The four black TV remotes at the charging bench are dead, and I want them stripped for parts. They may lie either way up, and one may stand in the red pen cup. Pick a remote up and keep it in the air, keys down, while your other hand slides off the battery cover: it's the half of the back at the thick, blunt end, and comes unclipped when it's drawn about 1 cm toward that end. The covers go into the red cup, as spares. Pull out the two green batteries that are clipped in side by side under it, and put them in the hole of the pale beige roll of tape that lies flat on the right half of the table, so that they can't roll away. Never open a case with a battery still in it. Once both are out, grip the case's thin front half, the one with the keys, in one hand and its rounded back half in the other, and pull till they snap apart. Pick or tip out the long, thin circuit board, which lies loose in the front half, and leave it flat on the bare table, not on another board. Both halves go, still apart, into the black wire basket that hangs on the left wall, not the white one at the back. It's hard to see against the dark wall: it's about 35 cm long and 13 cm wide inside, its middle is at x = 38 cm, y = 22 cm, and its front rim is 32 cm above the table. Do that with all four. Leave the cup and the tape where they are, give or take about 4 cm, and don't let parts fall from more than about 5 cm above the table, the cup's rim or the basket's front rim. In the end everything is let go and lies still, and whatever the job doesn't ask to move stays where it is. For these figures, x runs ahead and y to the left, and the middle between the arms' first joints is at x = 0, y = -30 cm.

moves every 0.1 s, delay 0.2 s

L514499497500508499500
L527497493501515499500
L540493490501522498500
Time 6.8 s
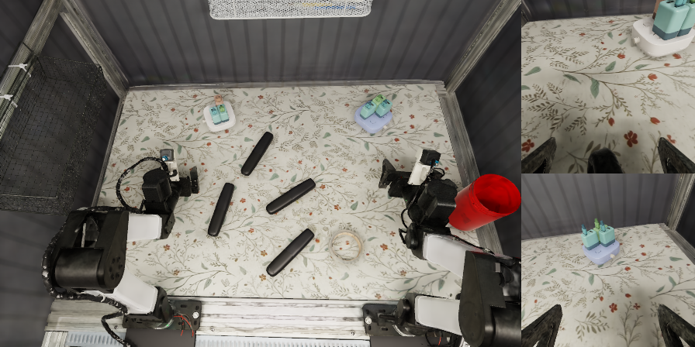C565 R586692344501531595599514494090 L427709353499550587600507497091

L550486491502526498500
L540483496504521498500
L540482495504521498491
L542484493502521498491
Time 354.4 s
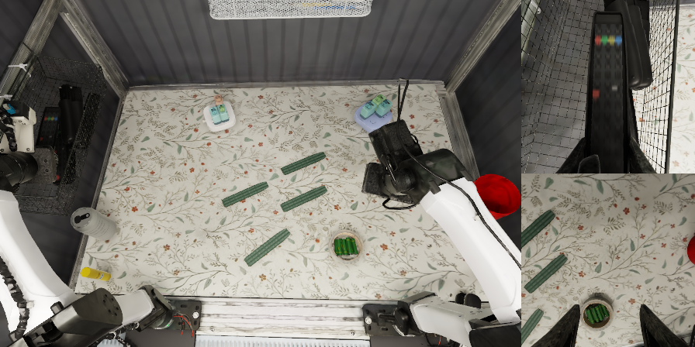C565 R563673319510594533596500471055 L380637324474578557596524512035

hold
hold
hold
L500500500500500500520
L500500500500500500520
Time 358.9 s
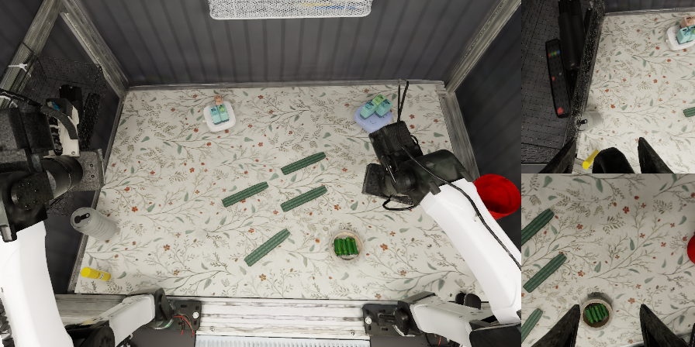C565 R563674318510594532596499471055 L410626316474578558597523512054

hold
hold
hold
hold
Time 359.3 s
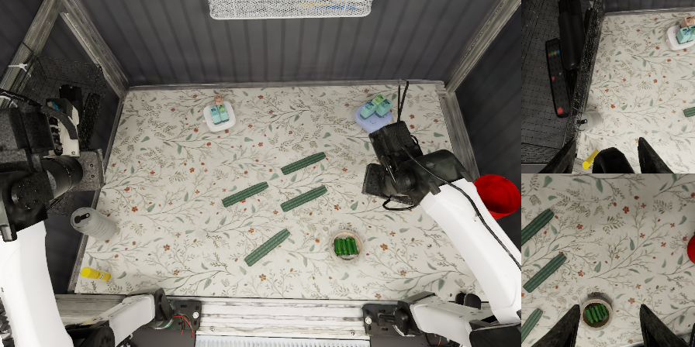C565 R563674318510594532596499471055 L410626316474578557597523512054

hold
hold
hold
hold
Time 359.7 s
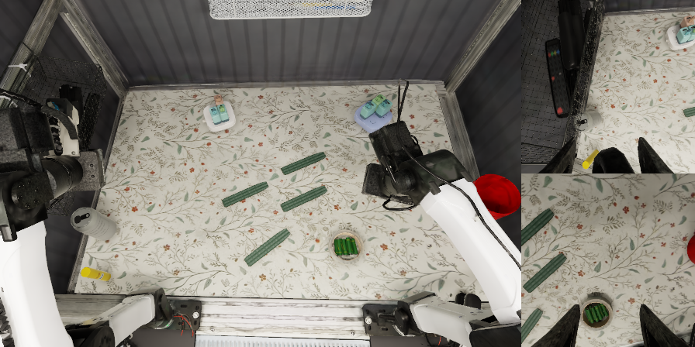C565 R563674318510594532596499471055 L410627316474578557597523512054

hold
hold
hold
hold
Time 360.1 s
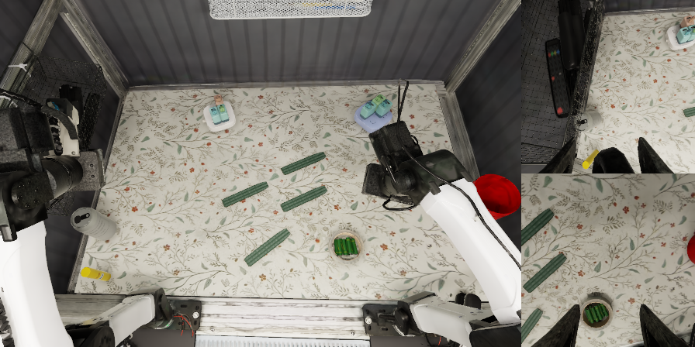C565 R563674318510594532596499471055 L410627316474578557597523512054

done
